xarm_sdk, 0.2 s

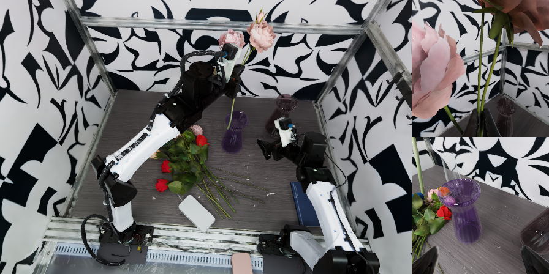R 335 -215 239, 76 53 -38, 57 -82 0, 91. L 414 -74 482, 78 -63 -2, -63 -77 -4, 4. Camera -121 -2 928, 54 3 -84, 6 -100 1
right.set_servo_cartesian([335.0, -215.1, 239.3, 179.5, -67.7, 35.4])
right.set_gripper_position(844)
left.set_servo_cartesian([414.0, -74.1, 481.6, -114.5, -87.2, -104.6])
left.set_gripper_position(42)

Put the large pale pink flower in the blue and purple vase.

right.set_servo_cartesian([335.0, -215.1, 239.4, 179.3, -67.7, 35.6])
right.set_gripper_position(848)
left.set_servo_cartesian([415.0, -85.9, 526.4, -32.8, -79.7, -190.2])
left.set_gripper_position(0)
